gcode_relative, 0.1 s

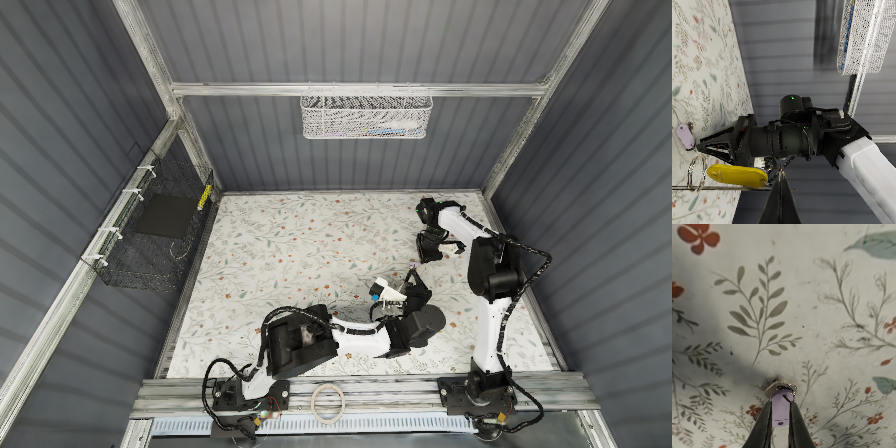R 395 -237 31, -10 1 -100, -99 2 10, 12. L 265 -141 188, 98 -16 -8, 7 -8 99, 2. Camera -104 78 900, 61 -1 -79, -2 -100 0

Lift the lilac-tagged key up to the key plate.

T1 G91 G1 X0.0 Y-0.3 Z1.6 A0.1 B-0.6 C0.0 S13.2
T2 G91 G1 X0.0 Y0.0 Z0.0 A0.0 B0.0 C0.0 S0.0
